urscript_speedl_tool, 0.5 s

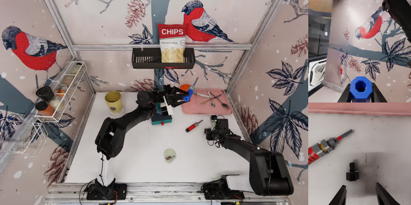R 366 836 456, 4 80 60, 100 -5 0, 43. L 144 466 431, 91 -31 -29, 26 95 -19, 26. Camera 885, 0 76 65, 100 0 0

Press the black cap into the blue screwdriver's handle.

speedl(in_tool([-0.005, 0.002, 0.005, 0.00, 0.00, -0.01]), a=5) # right
rq_move(121) # right
speedl(in_tool([0.000, 0.000, 0.000, 0.00, 0.00, 0.00]), a=5) # left
rq_move(255) # left
